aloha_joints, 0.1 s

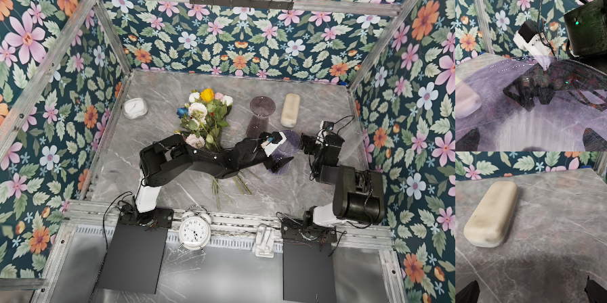R joints -7 83 20 37 -7 3, 366 -333 86, 89 0 -45, -4 -100 -9, 94. L joints -61 113 59 45 0 0, 259 -186 163, 46 -87 -17, -88 -47 0, 94. Camera -183 -6 946, 46 3 -89, 8 -100 1
[-1.067, 1.973, 1.028, 0.785, -0.002, -0.005, 1.00, -0.118, 1.447, 0.342, 0.638, -0.117, 0.053, 1.00]

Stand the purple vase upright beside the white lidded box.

[-1.068, 2.008, 1.066, 0.741, -0.002, -0.011, 1.00, -0.118, 1.447, 0.343, 0.638, -0.117, 0.053, 1.00]
